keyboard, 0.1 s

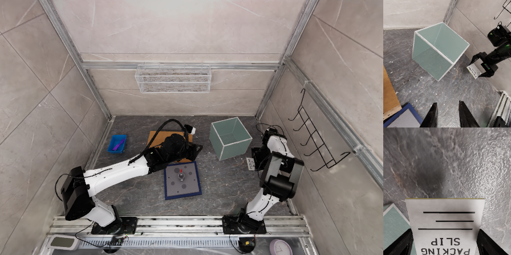R 371 817 426, -5 100 3, -4 2 -100, 75. L 38 636 417, 70 45 55, 71 -43 -56, 25. Camera 905, 1 76 65, 100 -1 0

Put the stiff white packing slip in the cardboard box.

R> a19 r10 s6 i2 j2 x5
